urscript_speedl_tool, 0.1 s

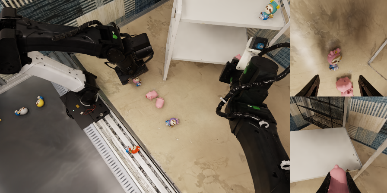R 298 487 352, 29 37 88, 95 -1 -31, 25. L -33 632 383, 23 96 17, 85 -29 44, 62. Camera 700, 0 91 42, 100 0 0

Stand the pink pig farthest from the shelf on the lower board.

speedl(in_tool([-0.025, -0.009, 0.094, 0.02, -0.13, 0.01]), a=5) # right
rq_move(195) # right
speedl(in_tool([0.032, -0.001, 0.062, 0.41, 0.12, -0.08]), a=5) # left
rq_move(83) # left
